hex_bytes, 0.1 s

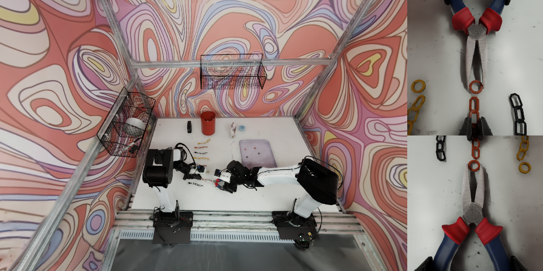R 77 856 335, -57 81 16, 26 0 97, 66. L -58 866 376, 68 71 -19, -26 0 -97, 8. Camera 880, -3 78 63, 100 4 0

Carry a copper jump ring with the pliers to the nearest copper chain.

7FF8007F57F680480750F800800800800800800F17
